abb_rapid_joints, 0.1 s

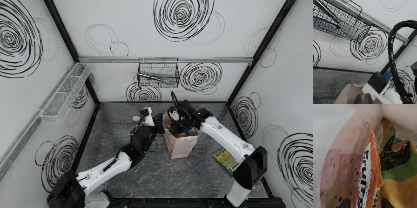R joints 33 103 98 -61 -10 10, 341 -40 210, 24 37 -90, 47 -85 -23, 35. L joints -45 77 49 29 -19 -29, 355 41 330, 91 -42 1, -37 -79 50, 5. Camera -75 64 892, 67 0 -74, 0 -100 1
T_ROB_R: MoveAbsJ [33.2,103.1,98.5,-60.8,-10.2,9.5], vmax, fine, tool0;
T_ROB_R: g_MoveTo 35.5;
T_ROB_L: MoveAbsJ [-45.0,77.3,49.1,28.9,-19.3,-29.1], vmax, fine, tool0;
T_ROB_L: g_MoveTo 4.7;

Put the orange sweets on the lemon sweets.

T_ROB_R: MoveAbsJ [33.2,103.3,97.2,-60.4,-10.3,9.6], vmax, fine, tool0;
T_ROB_R: g_MoveTo 29.1;
T_ROB_L: g_MoveTo 0.0;
